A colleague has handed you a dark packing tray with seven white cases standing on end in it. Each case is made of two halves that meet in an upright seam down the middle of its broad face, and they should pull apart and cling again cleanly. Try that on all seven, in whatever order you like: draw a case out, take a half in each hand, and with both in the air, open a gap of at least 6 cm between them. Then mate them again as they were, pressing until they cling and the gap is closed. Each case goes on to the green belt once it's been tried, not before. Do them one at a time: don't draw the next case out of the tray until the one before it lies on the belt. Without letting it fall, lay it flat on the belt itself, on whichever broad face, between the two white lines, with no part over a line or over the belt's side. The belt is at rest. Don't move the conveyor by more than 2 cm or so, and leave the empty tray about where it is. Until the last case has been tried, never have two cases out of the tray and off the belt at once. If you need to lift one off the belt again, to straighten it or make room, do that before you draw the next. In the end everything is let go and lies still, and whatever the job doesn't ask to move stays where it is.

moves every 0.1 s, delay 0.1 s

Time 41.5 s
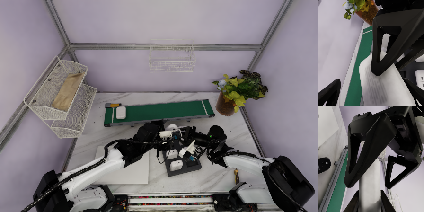C551 R519667347404502528499400502027 L514666348557554562533554422091

L489523477441467497500
L491518479453473497500
L494512483463478497500
L496507488475485497500
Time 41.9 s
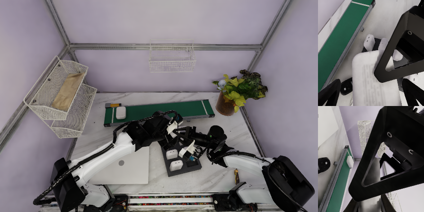C551 R519667347404502528499400502027 L515668346545577545559513420091

L498501494485489497500
L498501495491494498500
L499500495495498499500
L499500496
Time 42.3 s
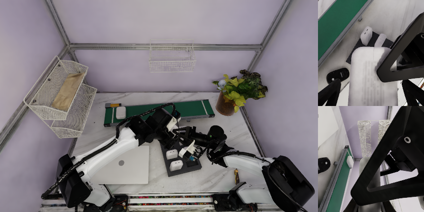C551 R519667347404502528499400502027 L514669345543581540567502425091

L500499497
L500499498
L500498498
L500498498
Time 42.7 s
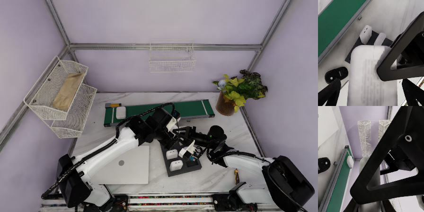C551 R519667347404502528499400502027 L514669345543581539567501425091

hold
hold
hold
hold
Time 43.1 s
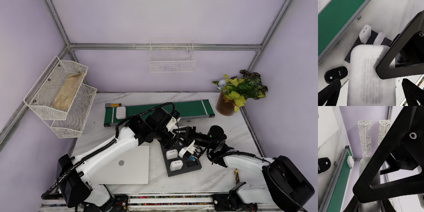C551 R519667347404502528499400503027 L514669344543582539566500425091

hold
L501500500501500500460
L501500500501500500460
L500500500501500500471
